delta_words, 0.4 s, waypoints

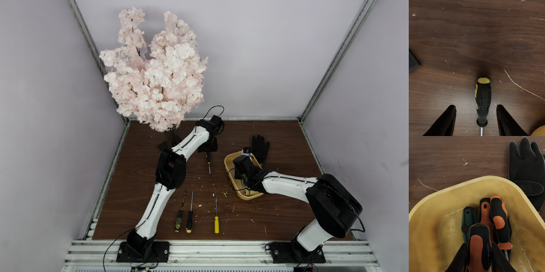R 194 809 469, 4 70 71, 100 0 -6, 24. L 13 822 586, -3 97 24, 100 1 9, 49. Camera 881, 0 77 64, 100 0 0

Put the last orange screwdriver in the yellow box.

R right 1 down 7 near 1 tipaway 0 close 13 L right 4 down 3 near 3 tipaway 0 open 1
